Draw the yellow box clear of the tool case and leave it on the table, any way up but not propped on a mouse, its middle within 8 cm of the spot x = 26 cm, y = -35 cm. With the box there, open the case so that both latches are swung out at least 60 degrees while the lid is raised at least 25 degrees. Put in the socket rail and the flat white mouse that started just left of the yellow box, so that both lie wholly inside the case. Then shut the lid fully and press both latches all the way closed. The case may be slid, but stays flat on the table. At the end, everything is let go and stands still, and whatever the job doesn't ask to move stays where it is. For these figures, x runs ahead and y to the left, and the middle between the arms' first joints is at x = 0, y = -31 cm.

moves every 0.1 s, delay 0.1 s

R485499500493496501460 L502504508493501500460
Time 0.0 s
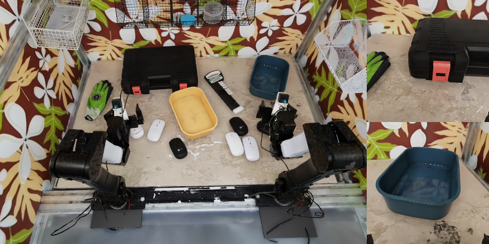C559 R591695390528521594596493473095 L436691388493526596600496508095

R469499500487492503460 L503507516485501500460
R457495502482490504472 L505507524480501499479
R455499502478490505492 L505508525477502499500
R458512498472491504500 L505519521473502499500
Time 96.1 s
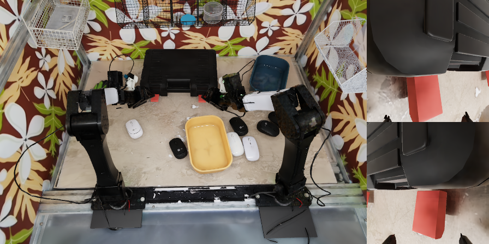C559 R518713405449571548577563490056 L458709410566565537571429499057

R495506513 L504508506
R494502513503501502500 L506506506503499500500
R493501511503500502500 L507505505
R492503508 L509504503
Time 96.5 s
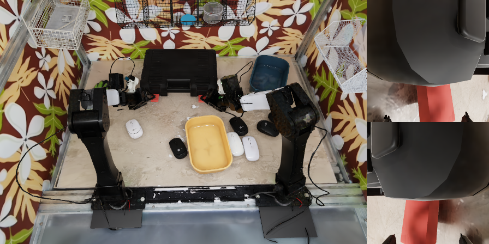C559 R517716407449571549577563490056 L458711412566565538570429498057

R490503505 L510504500
R486501503 L515504498
R484501501 L518503498
R483501501 L519502497
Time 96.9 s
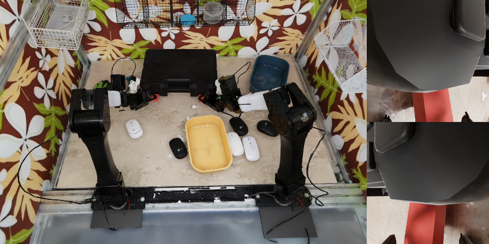C559 R515716406448570549577563491056 L460712412567564539570428497056

R483501501 L519503496
R488500503 L513502496499498502500
R493500504 L508502495498498502500
R498499506 L504501495498497502500
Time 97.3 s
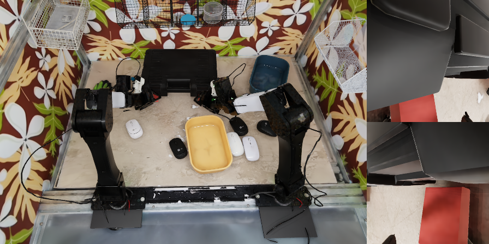C559 R510716404448570548577563492056 L465712412568563539569428495056

R499499507 L503501495498497502500
R499499507 L503501495498498502500
R499499507 L503501495498498503500
R499498506 L503499495499498503500
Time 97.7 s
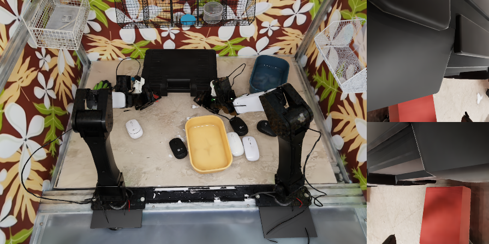C559 R510716405448570549577563491056 L465712412567563539570428496056

R499496505 L503498494499498502500
R499492505 L501493496
R499488504 L500489498
R499485505 L500486500
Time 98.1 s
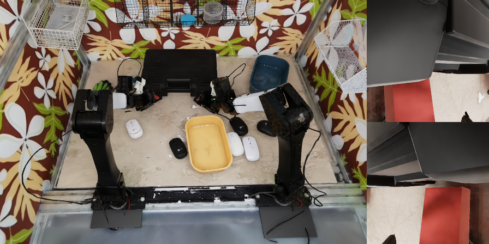C559 R510716405448571548577563490056 L466712410566564539571429498056

R499482506 L500482502
R499479508503501501500 L501480507
R499477510504501501500 L501477511503500500500
R499476512504501501500 L501476515504500500500
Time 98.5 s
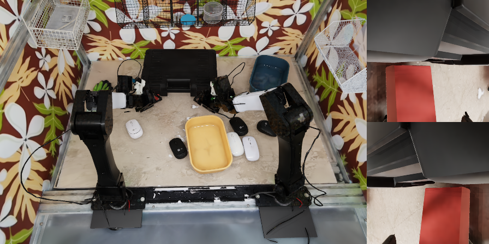C559 R510716405449572547578562488056 L466712409565566537571430501056

R499474515505500502500 L501475517505500500500
R498473517506500502500 L502474519506500499500
R497472518506500503500 L503473522507501499500
R497473518507500503500 L504474524508501499500
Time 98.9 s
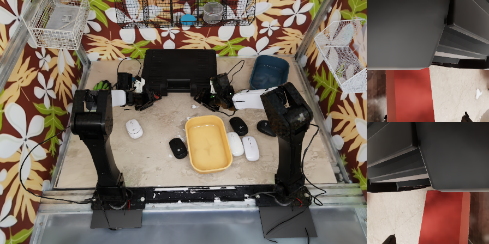C559 R510715406451574545579560486056 L465710409564568535572430504056

R496475517508499504500 L504475526509501499500
R496477516508499504500 L505477527510501499500
R495478516508499504500 L505479528510502498500
R495478518508499504500 L506479528510502498500
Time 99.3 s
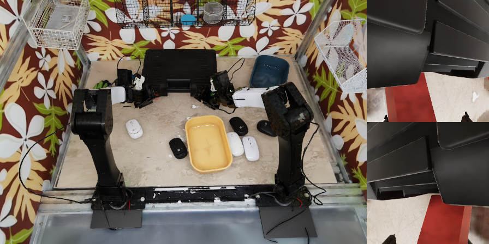C559 R510713407452575546579560486056 L465708411564569535572431505056

R496478520508499504500 L507479528510502498500
R495478520508498504500 L507478526510502498500
R495478521508498504500 L507478524511503497500
R495479521508498504500 L507478523511503497500
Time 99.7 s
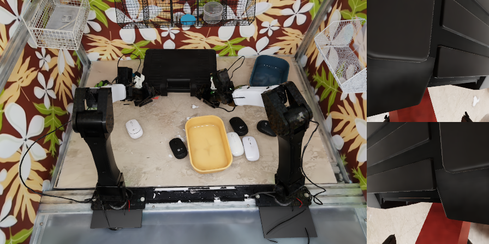C559 R510713409452575546579560485056 L465709413563570534573432507056

R495479520508498504500 L508478523512503497500
R495480517508497504500 L508478522512503497500
R495480515508497504500 L507478522512503497500
R495481513508497504500 L507478521512503497500
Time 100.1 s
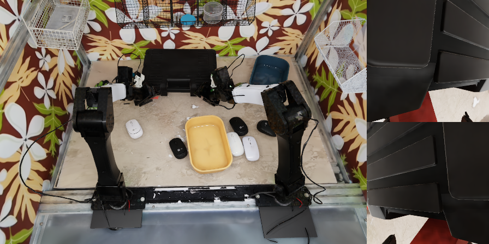C559 R510712411452575546579560484056 L465709414563570534573432507056

R495482513509497503500 L507478521512503497500
R495482512508497503500 L507479519512503497500
R495482512508498503500 L507480517512503497500
R494483511508498504500 L507482515511503498500
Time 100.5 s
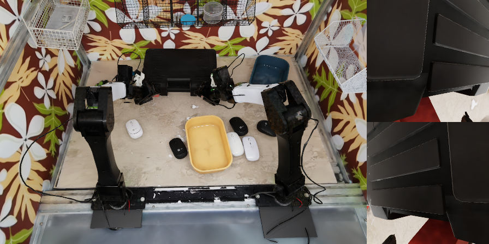C559 R511711412452574546579560485056 L465708415563570534572431507056

R494485509507498503500 L507482514510503498500
R495488506505499503500 L506483513510502498500
R499494503 L506485511509502498500
R501498501 L505489508507502498500
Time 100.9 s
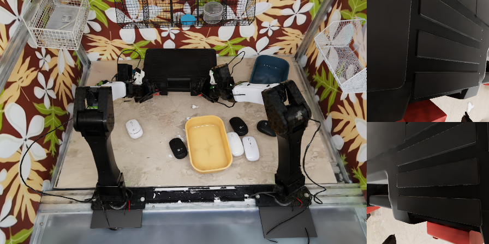C559 R509708414448570549577563491056 L466705418564567537572430502056

R502498501 L501495503503501500500
R503500500 L498497502
R503500500 L498499502
R502500500 L498499502
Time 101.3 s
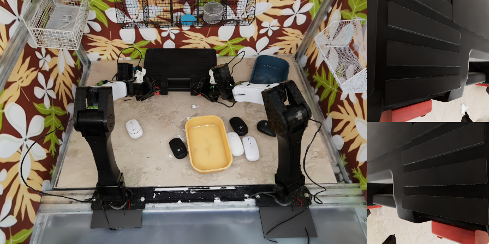C559 R508707414447569549576564492056 L467704418566565538570429499056

R502500500 L498499502
R502500499 L498499502
R503499489 L496498491
R503498478 L494497480
R508493470 L488491473
R512489464 L483487466
R516485463495499498500 L475488463493498501500
R521486464493499498500 L468495460487497501500
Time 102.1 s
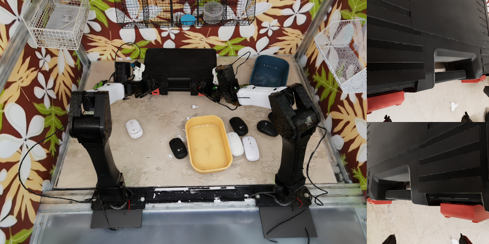C559 R511700411447565555575566495056 L467693417567559545570430486056

R518500469491499496500 L470511463483496501500
R513516473489499495500 L480524465480496500500
R510530477487498494500 L490532468479497500500
R509536477486498494500 L493534469479498500500
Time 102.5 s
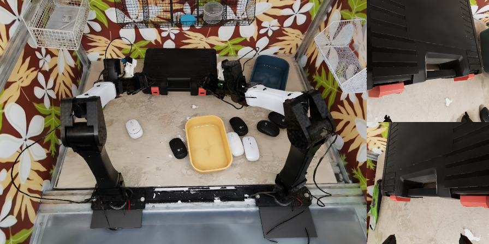C559 R513689408446560559573568498056 L461685415566557548571431484056

R508535478486498494500 L492533471480497500500
R508533478487498494500 L492531472481497500500
R506528481488498495500 L493529474482497500500
R504520486491499497500 L494523478485497500500
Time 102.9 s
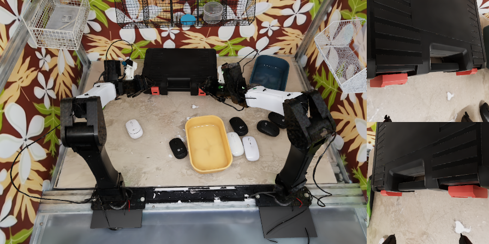C559 R515695405448566554576565494056 L460690411566561544571430489056

R502512491494499498500 L496515484489498500500
R501507495497500499500 L498510489492498500500
R501504497 L498505493495498500500
L499503497497499500500
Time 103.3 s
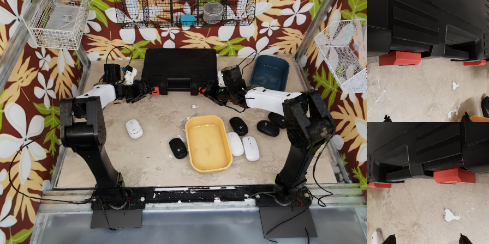C559 R515698402448569550577563491056 L460693408566564539571429495056

L498501499
R499498501
R499498502 L499498502
R499498502 L500498502
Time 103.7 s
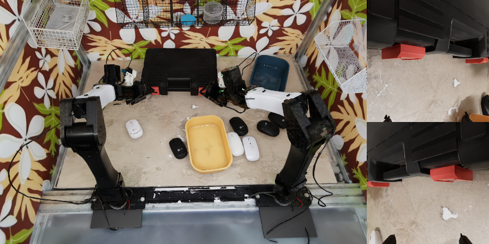C559 R516698402449570550577563491056 L460694407566565538570429498056

R499498502 L500498502
R499498502 L500498502
R499498502 L500498502
R500498502 L500498502
R500498502 L501498502
R500498502 L500498502
R499498501 L500498502
R499498501 L500498502
L501498502
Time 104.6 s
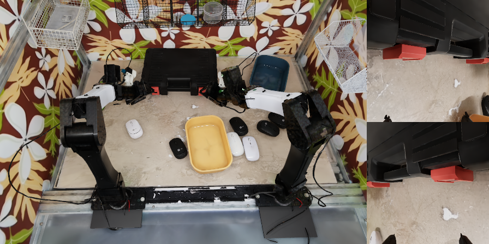C559 R516698402449570550577563491056 L459694407566565538571429498056

L500498502
L500498502
L500498501
hold
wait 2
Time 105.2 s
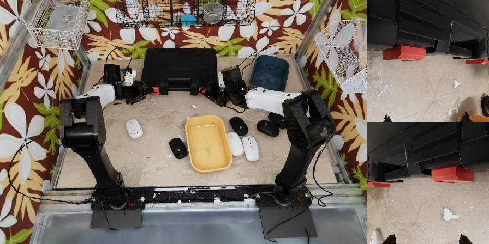C559 R515698402448569550577564491056 L459694407566565538571429498056

hold
hold
hold
hold
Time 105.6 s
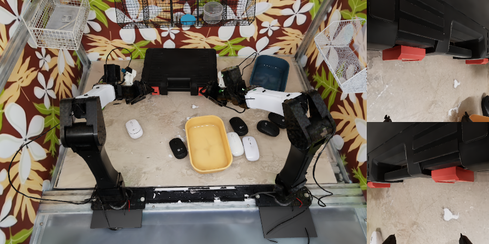C559 R515698402448569550577564491056 L459694407566565538571429498056

hold
hold
hold
hold
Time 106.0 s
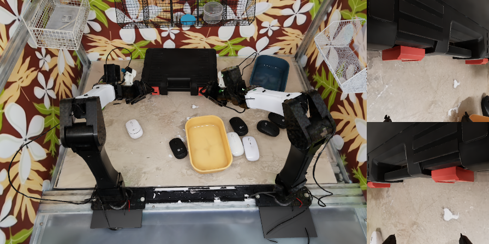C559 R515698402448569550577564491056 L459694407566565538571429498056

done
